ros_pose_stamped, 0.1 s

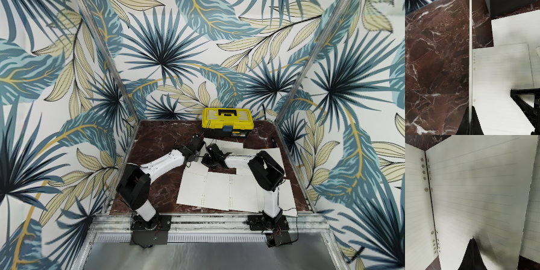R 344 35 18, 33 52 -79, -19 -78 -60, 0. L 352 110 130, 61 4 -79, -23 -95 -23, 2. Camera -137 46 906, 63 -1 -78, 0 -100 1
right_pose: {position: {x: 0.3445, y: 0.0348, z: 0.0184}, orientation: {x: -0.934, y: 0.146, z: -0.131, w: 0.300}}
right_gripper: {position: 0.0000}
left_pose: {position: {x: 0.3520, y: 0.1098, z: 0.1303}, orientation: {x: -0.935, y: 0.149, z: -0.315, w: 0.072}}
left_gripper: {position: 0.0020}

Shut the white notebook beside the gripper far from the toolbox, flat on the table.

right_pose: {position: {x: 0.3448, y: 0.0351, z: 0.0405}, orientation: {x: -0.935, y: 0.145, z: -0.133, w: 0.297}}
right_gripper: {position: 0.0004}
left_pose: {position: {x: 0.3693, y: 0.1442, z: 0.1425}, orientation: {x: -0.937, y: 0.144, z: -0.309, w: 0.079}}
left_gripper: {position: 0.0000}
